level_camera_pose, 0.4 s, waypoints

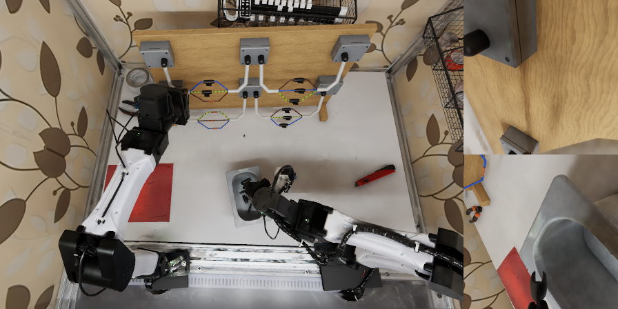R 42 746 149, -50 67 55, 43 75 -51, 1. L -143 633 400, 24 50 83, -2 -86 51, 10. Camera 886, -1 95 32, 100 1 0
R511686287450567555543575449001 L464658350524550583498414551010

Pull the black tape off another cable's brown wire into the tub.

R513687286451566557543575450000 L464658350524550583498414552000
